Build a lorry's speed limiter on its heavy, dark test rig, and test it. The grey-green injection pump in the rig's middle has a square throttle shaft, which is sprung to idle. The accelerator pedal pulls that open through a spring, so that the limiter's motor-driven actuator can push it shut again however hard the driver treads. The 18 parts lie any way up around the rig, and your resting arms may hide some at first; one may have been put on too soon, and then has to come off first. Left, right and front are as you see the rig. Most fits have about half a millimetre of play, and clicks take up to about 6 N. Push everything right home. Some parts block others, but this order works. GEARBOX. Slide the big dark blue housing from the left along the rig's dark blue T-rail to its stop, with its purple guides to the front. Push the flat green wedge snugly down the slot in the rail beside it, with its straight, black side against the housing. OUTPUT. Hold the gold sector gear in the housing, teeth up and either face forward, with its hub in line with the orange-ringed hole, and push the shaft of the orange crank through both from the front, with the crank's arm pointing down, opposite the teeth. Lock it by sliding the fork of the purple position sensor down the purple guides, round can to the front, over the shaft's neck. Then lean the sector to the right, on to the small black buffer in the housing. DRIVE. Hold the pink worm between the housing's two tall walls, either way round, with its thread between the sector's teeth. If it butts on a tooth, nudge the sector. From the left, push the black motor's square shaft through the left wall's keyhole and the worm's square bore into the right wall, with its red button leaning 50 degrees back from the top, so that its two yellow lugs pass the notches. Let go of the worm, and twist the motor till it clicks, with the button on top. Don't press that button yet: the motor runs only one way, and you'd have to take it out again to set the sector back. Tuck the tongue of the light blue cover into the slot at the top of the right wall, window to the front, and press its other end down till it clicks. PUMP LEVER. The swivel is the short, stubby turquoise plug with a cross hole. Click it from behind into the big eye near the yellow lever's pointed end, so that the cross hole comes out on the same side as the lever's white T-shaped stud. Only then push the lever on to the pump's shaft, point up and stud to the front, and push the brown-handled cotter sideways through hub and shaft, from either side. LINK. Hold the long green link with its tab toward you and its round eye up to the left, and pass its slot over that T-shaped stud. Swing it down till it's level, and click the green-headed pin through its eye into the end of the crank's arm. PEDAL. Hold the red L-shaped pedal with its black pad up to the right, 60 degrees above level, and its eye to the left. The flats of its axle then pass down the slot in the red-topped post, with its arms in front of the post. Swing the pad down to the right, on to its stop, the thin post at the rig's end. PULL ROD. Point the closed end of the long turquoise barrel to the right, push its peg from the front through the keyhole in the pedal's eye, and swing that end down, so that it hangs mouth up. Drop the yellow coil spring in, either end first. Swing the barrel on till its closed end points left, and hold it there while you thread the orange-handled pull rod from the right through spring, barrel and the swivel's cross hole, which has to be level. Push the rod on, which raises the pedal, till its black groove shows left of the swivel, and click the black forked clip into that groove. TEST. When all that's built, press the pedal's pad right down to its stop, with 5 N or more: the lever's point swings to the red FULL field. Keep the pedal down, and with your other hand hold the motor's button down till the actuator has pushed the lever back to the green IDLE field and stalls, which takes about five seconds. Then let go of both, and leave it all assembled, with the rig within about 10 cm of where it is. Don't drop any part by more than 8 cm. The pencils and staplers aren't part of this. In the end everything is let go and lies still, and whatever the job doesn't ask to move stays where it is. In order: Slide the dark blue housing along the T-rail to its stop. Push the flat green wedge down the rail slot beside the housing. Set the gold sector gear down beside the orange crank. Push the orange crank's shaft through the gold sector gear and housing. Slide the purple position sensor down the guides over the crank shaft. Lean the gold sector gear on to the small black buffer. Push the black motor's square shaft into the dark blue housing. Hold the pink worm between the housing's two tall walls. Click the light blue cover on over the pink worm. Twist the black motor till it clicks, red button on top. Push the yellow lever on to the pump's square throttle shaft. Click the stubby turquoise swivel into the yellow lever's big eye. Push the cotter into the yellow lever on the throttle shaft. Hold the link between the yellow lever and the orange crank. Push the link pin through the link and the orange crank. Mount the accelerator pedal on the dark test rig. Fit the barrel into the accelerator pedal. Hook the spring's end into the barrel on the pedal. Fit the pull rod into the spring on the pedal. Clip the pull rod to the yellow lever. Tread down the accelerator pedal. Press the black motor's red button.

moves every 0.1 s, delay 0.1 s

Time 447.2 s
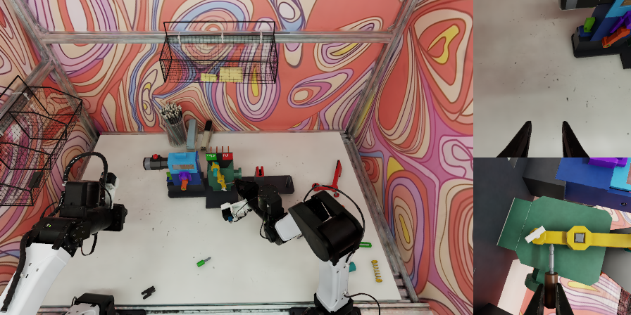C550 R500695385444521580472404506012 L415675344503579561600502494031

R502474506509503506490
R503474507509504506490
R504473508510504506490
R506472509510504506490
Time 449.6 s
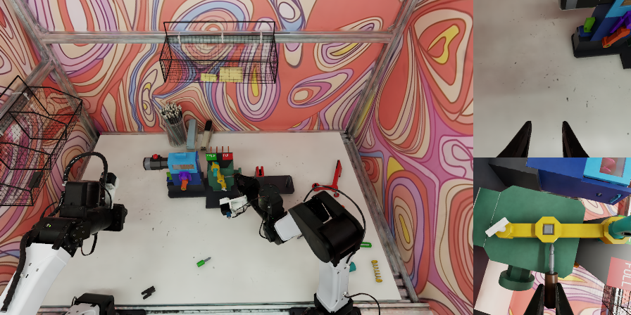C550 R500688386445511583478403498012 L415675344503579561600502494031

R500503499
R500503499
hold
hold
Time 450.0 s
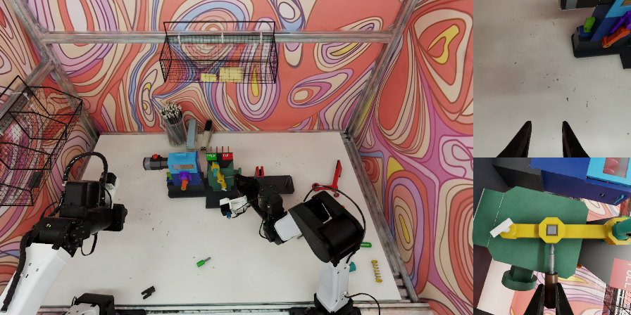C550 R500689386445512583477403499012 L415675344503579561600502494031

hold
R499501500
R498501500
R498502500
R498502500
R498502500
R497503500
R497503500
R497503500
R497502500
R497502500
R498502500
R499502501
R500502501
R500502501
hold
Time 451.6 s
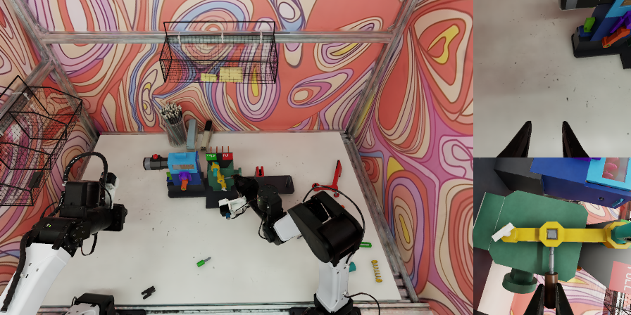C550 R499689386445512583477403499012 L415675344503579561600502494031

hold
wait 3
R499500501
hold
R498500501
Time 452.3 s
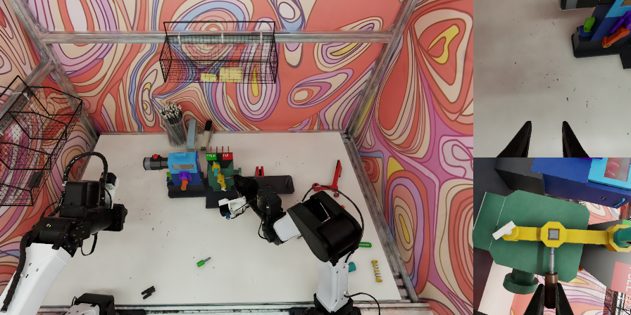C550 R499689386445512583477403499012 L415675344503579561600502494031

R497501500
R495501500
R493502500
R491502501
R492502501
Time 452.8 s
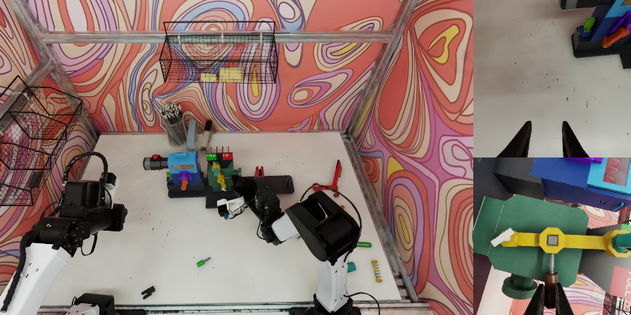C550 R497690386445512583477403499012 L415675344503579561600502494031

R494502501
R495502501499500500490
R494502501
R495502501
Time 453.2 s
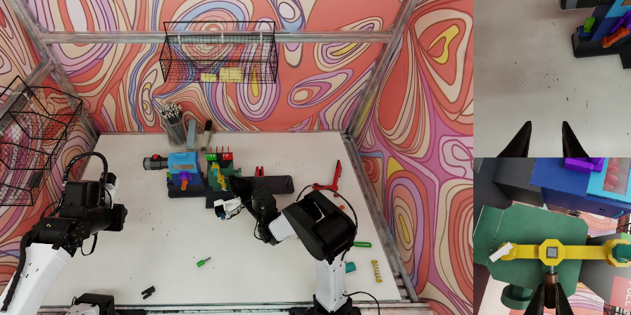C550 R495690386444512582477403499012 L415675344503579561600502494031

R494502502500499500490
R493502501
R496501502
R499501502
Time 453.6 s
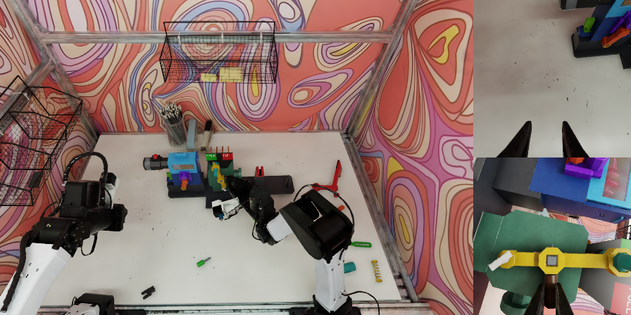C550 R493691386444512582478403499012 L415675344503579561600502494031

R501500502
R501500502
R501500502
R501500502
R501500502
R501500502
hold
R500499501500500500514
R499499500500500500508
R499499500500500500506
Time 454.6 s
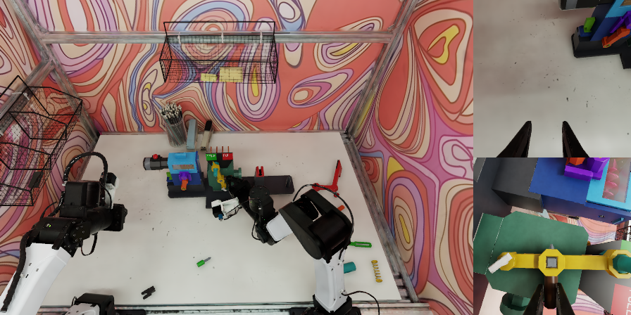C550 R493691386444512582478403499013 L415675344503579561600502494031

R501503498
R505501493
R508500488500500500500
R512500481
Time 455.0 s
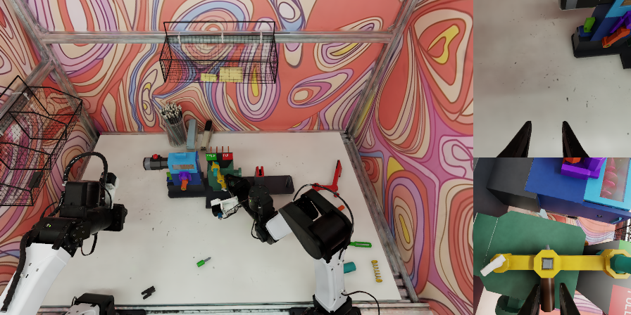C550 R492690386444512582478403498020 L415675344503579561600502494031

R515495477
R515490478
R514489480
R509487486503500502500
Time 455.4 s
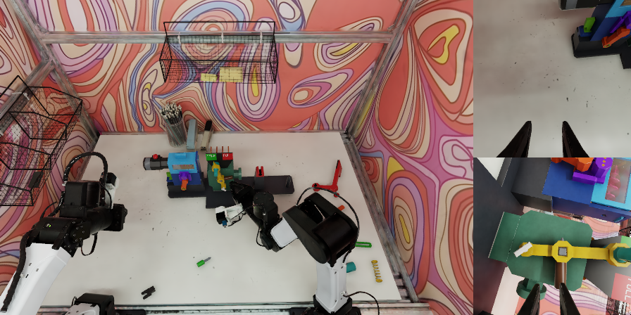C550 R496693380444515581476403501020 L415675344503579561600502494031

R506487491503500502500
R504487495503500502500
R503490495
R503490495
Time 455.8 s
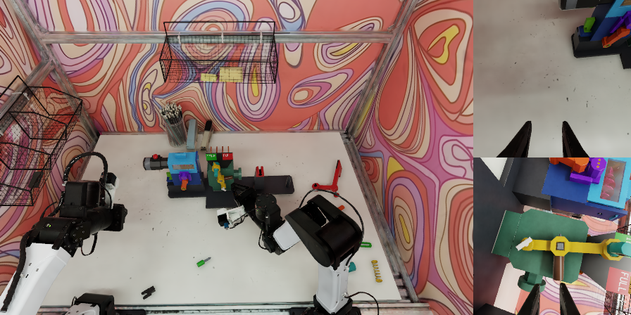C550 R497692379444514582476403501020 L415675344503579561600502494031

R503490495
R502491496
R501494498
R501498499
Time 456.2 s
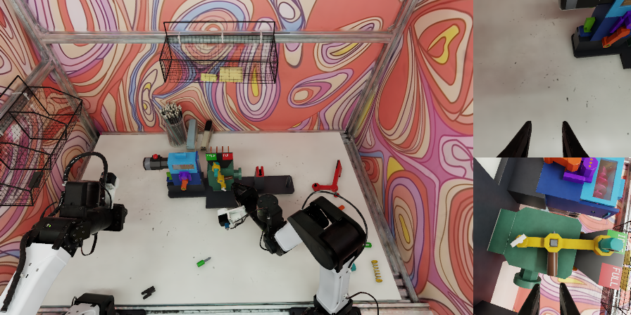C550 R498690378444512582478403499020 L415675344503579561600502494031

hold
hold
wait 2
R520514497488514502500
R541529494476527505500
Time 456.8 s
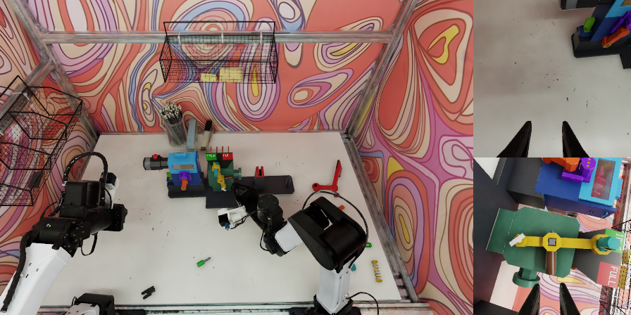C550 R499690377444512582478402499020 L415675344503579561600502494031

R562538484466540507500
R571543474461545509500
R576543465458548510506
R580543460457549510506
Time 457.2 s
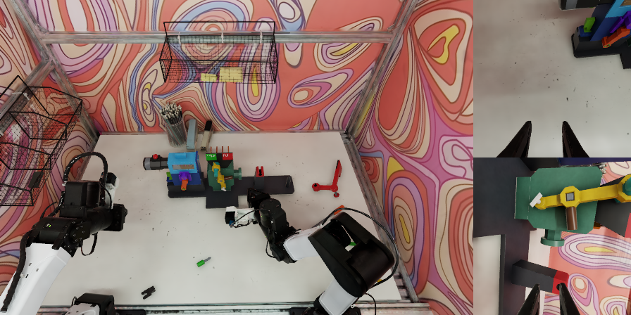C550 R514693373470530591493405529021 L415675344503579561600502494031

R578541457456548511506
R575536455456547512500
R570527457458547513500
R568522456458546514500
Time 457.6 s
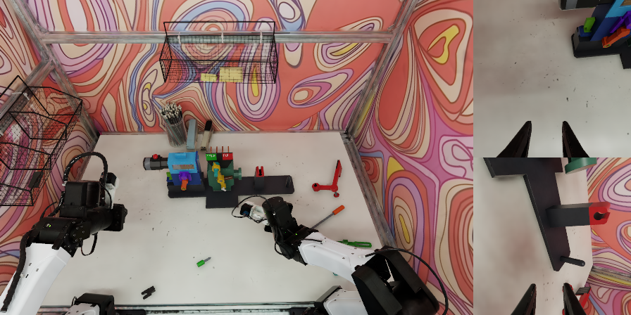C550 R533697363500559580528423557027 L415675344503579561600502494031

R565520455458545515505
R561518453458544517505
R556515453459543517512
R552515453458541518509
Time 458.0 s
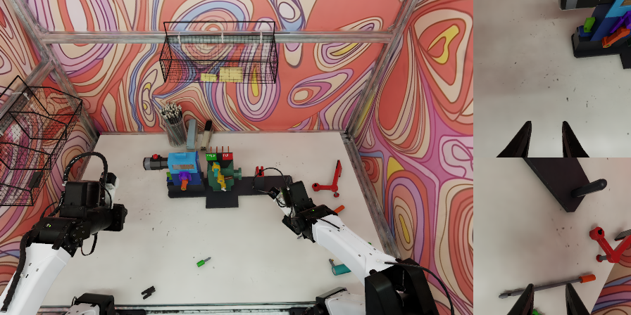C550 R554698356519583552567451555034 L415675344503579561600502494031

R551515452457541518505
R549511452458540519500
R547508454459539519500
R544506457461538519500
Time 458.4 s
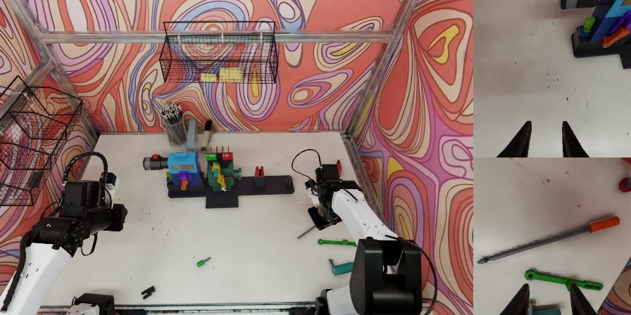C550 R572701349519597517592477532041 L415675344503579561600502494031

R537506467467531516500
R531506477474524513500
R513503482481513509500
R501500484487506507500
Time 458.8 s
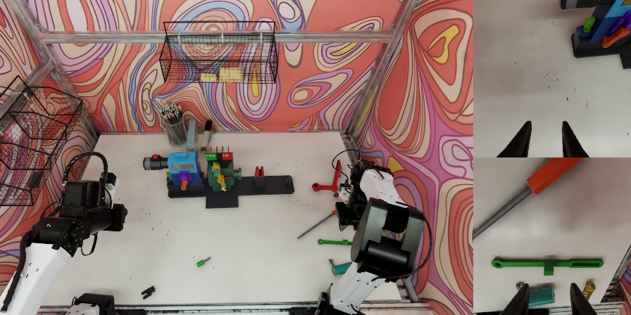C550 R591704345504599485600495496041 L415675344503579561600502494031

R492498484489502506500
R492498485491501505500
R493498487491500504500
R493498488492500504500
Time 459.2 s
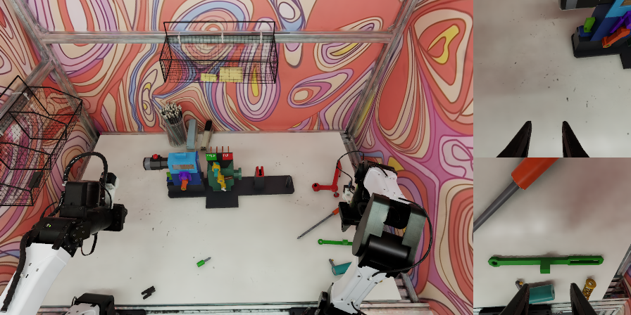C550 R592704343502598481600497493041 L415675344503579561600502494031

R494499489492500504500
R495500490494500503500
R497500493496500502500
R498499496
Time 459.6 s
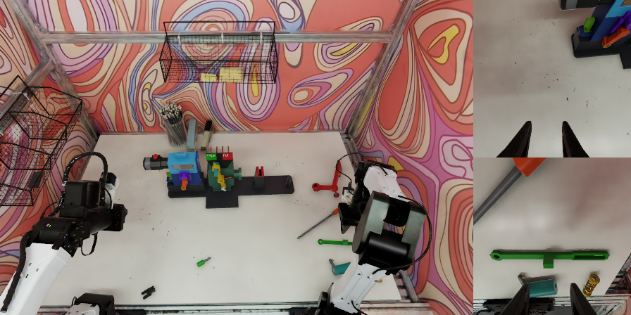C550 R591704342499597477600499493041 L415675344503579561600502494031

R499500498
hold
hold
hold
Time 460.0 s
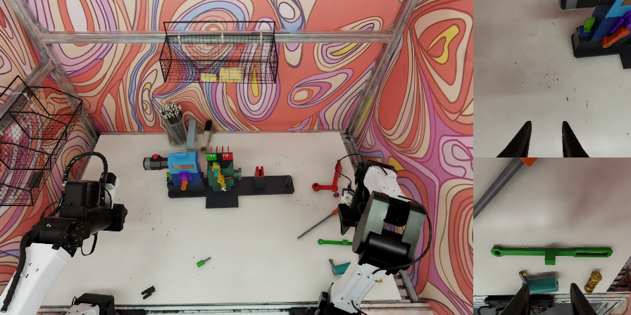C550 R590703340498597475600500493041 L415675344503579561600502494031

R501506503
R502512504503500499500
R501518503
R500523500
R499522498501500500500
R500519498
